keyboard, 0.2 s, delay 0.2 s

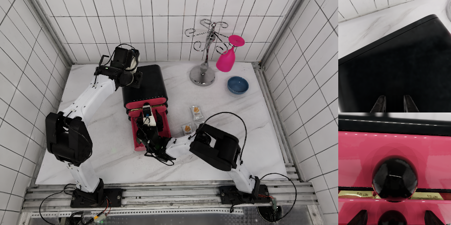R -85 784 451, -17 19 97, 98 -4 18, 65. L -142 684 574, 18 78 60, 96 0 -28, 22. Camera 884, 1 86 50, 100 -1 0

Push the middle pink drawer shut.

L> x1
